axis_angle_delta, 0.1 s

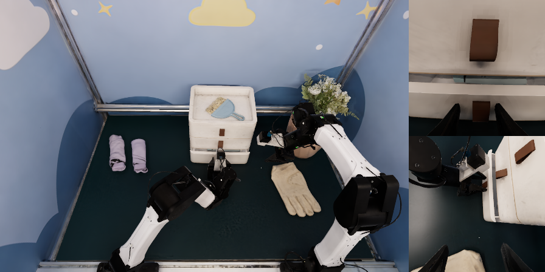R 372 -181 208, 17 57 -80, 98 -2 19, 66. L 437 -14 52, 97 -1 -22, 0 -100 2, 44. Camera -116 64 885, 64 -1 -77, 0 -100 1

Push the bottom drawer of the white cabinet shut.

right position: 0.0 0.0 0.0; gripper: 6.6
left position: 2.1 -0.6 -1.1; rotation: 0.65 0.41 -0.64 2.5; gripper: 4.5
